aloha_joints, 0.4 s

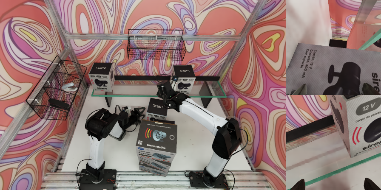R joints 39 102 90 -29 39 44, 438 -90 246, 85 -14 -52, -28 -94 -21, 74. L joints -26 116 32 76 21 -91, 385 63 83, 70 -71 -13, 14 -4 99, 69. Camera -155 54 881, 66 2 -75, 3 -100 0
[-0.448, 2.022, 0.558, 1.322, 0.367, -1.591, 0.74, 0.678, 1.775, 1.563, -0.511, 0.678, 0.761, 0.80]

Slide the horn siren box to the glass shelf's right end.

[-0.442, 2.036, 0.577, 1.329, 0.381, -1.597, 0.75, 0.643, 2.108, 1.715, -0.013, 0.792, 0.290, 0.78]
